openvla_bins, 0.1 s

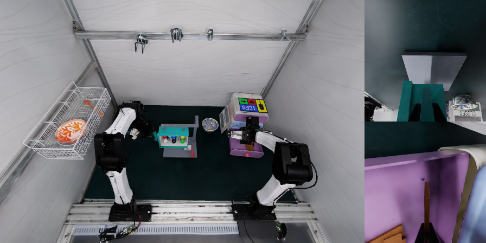R 387 96 963, 7 12 99, 11 -99 12, 4. L -174 91 863, 41 60 68, 0 -75 66, 10. Camera 865, 1 -64 -76

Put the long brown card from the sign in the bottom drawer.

128 128 130 128 128 128 0 128 128 128 128 128 128 0
